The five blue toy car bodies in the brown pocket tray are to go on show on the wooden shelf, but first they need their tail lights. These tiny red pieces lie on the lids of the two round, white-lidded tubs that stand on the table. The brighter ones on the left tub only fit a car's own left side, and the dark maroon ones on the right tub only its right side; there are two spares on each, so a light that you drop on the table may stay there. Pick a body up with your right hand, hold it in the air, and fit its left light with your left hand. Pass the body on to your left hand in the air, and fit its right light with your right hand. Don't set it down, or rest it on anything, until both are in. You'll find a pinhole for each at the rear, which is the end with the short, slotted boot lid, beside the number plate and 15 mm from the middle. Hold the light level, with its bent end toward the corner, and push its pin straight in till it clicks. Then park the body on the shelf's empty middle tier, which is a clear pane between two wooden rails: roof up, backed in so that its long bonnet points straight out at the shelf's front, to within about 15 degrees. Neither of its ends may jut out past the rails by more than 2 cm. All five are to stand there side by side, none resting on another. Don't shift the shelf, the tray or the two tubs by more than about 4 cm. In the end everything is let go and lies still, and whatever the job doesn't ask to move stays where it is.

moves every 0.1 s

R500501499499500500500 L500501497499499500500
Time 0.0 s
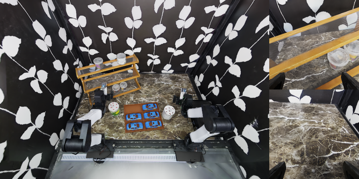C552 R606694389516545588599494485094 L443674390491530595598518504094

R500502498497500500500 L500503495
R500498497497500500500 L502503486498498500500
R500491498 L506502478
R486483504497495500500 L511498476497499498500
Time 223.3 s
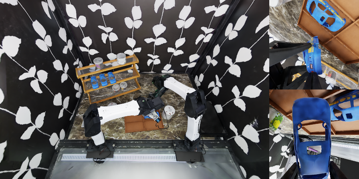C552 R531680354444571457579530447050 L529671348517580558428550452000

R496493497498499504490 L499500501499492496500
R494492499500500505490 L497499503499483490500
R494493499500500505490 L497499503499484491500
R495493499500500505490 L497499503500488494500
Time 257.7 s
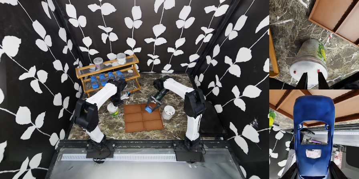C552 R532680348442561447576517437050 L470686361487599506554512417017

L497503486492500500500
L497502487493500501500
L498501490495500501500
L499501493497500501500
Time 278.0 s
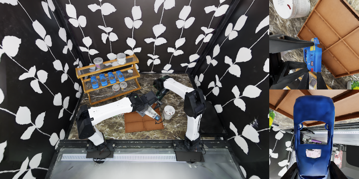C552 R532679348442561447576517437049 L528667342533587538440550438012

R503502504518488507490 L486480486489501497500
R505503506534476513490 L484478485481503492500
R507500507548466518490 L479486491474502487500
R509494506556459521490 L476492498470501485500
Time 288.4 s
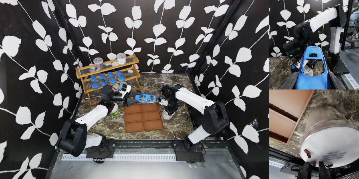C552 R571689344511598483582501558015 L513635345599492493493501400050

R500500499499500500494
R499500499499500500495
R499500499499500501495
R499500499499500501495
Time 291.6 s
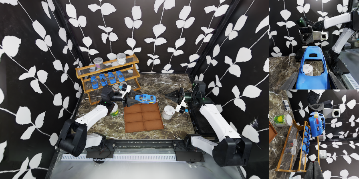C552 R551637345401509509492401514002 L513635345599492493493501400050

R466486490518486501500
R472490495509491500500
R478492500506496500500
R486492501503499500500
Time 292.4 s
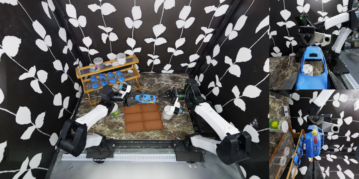C552 R541636343400508498492400501002 L513635345599492493493501400050

R498496500
R498497499
R499497500
R499497500
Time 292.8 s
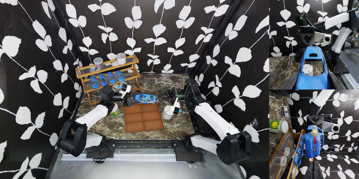C552 R541636343400508498491400502002 L513635345599492493493501400050

R500497500
R500497500
R500497500
R500497500
R500497500
R500497500
R500497500
R497497500
R494497500
R495497500
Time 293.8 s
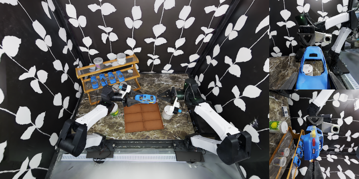C552 R540636343400508497491400502002 L513635345599492493493501400050

R497498501
R499499502
hold
R496499502
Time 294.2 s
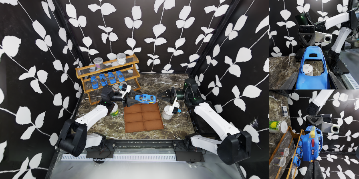C552 R539635343400509498491400502002 L513635345599492493493501400050

R493499503501501501500
R490499503
R488500503
R489502501501499500500
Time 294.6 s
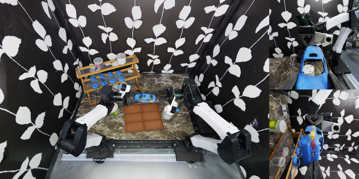C552 R537635344400508499492400503002 L512634346599491494494503400050

R491502499 L501502499
R496502498 L502502499
R498501497501497501500 L502501499
R498501497501497501500 L502501498
R498501497501497501500 L502501498
R498501497502497501500 L502501499
R498501497502497501500 L502501498
R498501496502497501500 L502501498
R498501496502497501500 L502501498
R498501497502497501500 L502501498
R498501497502497501500 L502501498
R498501496502497501500 L502501498
R498501497502497501500 L502501498
R498501497502497501500 L502501498
R498501497502497501500 L502501498
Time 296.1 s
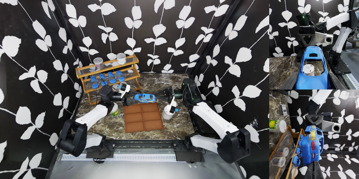C552 R536635344400509499491400503002 L512635346599492494494502400050

R498501496 L502501498
R499501496501498500522 L502501498
R499502496501498500522 L502501498
R501505497501498499513 L502499498
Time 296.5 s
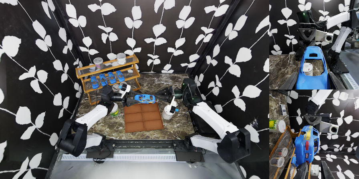C552 R536635344400508499492400501023 L512636346600493494494498400050

R503509497 L502495498503500499490
R509509496 L501495499503500499490
R514508496498498499500 L501495499503500499490
R514506497 L500494500504500499490
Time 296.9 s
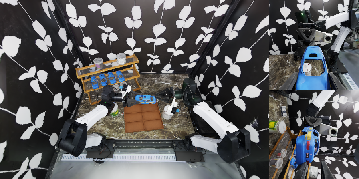C552 R538635343400508496492400499023 L513637345600493493493497400050

R512503498497499500500 L498494502504499498490
R508502500 L497494503504498498490
R505500499 L497494503503498499490
R504501499 L498497503
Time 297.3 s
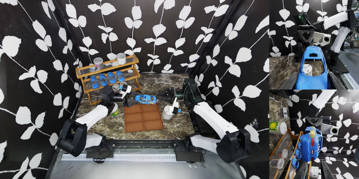C552 R539636343400507495493400500023 L513636344599492492492501400050

R505501500 L498498503
R504501500 L498499502
R504501500
R504501500
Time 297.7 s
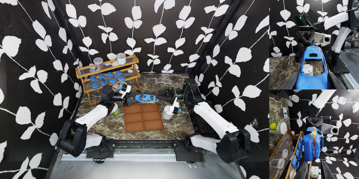C552 R540636343400507495493400501023 L513635345599492493493502400050

R503501500
hold
hold
hold
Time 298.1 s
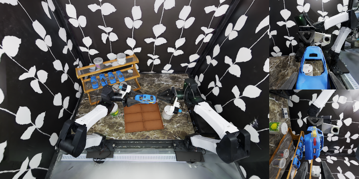C552 R540636343400508495492400502023 L513635345599492493493501400050

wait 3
R502501498
R505502495499498500500
R514501496499498501500 L500499501
R521499498499499502500 L500499502
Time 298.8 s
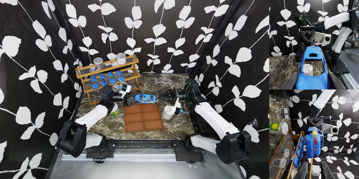C552 R543636343400507495493400502023 L513635345599492494494501400050

R524498502500503502500 L504499518499490498490
R522498504500504502500 L508499533497481497490
R516499505500507500500 L510504559495467495490
R511501507500508498500 L511510579492456495490
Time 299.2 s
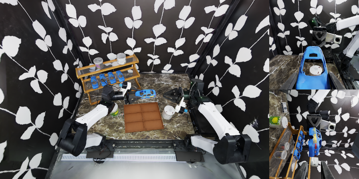C552 R550635345400506502494400501023 L514635355599490514514498401050

R507501507500509497500 L509519592491446496490
R506503509500510496500 L503523598491439497490
R505503509500509497500 L496524591493436499490
R505504508499508497500 L490523583495435500490
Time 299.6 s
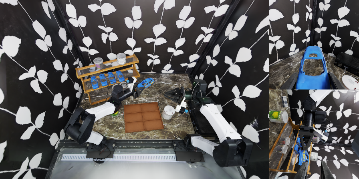C552 R552634346401508510492400499023 L517645381577496564563488423050

R505503506499505499534 L482520568498435501490
R505504503498503500534 L476517557500435502490
R505502498498499502518 L459516550501430503490
R504501493498495504500 L445514546501425505490
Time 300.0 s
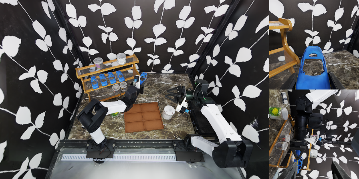C552 R554634346401507512492400499057 L514653398526502597596492474050

R505501490498493505500 L439515545501429504490
R505502490498492505500 L441517543501435504490
R504503493497494504500 L453520541500455503490
R502504495497496503500 L462522541500472502490
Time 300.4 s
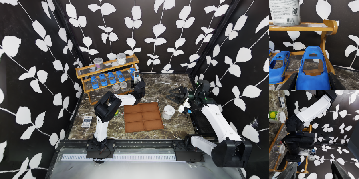C552 R555633344400503508497400498057 L501656412469500595595496531050

R501506497497497502500 L468520536499485501490
R500507498497497501500 L478517532500493501490
R500507499497498501500 L489516523
R500506499497498501500 L497516519
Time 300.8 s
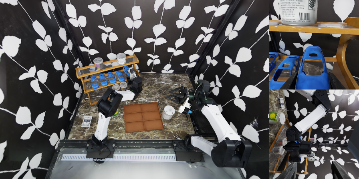C552 R556633344400503507497400499057 L491658422456500590590496543050

R500505499498498501500 L502515513499502500490
R500504499 L505513511499503500490
L507512507499504500490
L507514505499504501490
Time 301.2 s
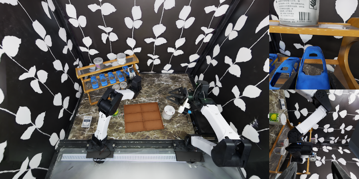C552 R556634344400503507497400500057 L490658424456499590590496544050

R500499498 L507515504498504501490
R500498498 L507515504498504501490
R500499498 L507515504498503501490
R500499498 L506515504498503501490
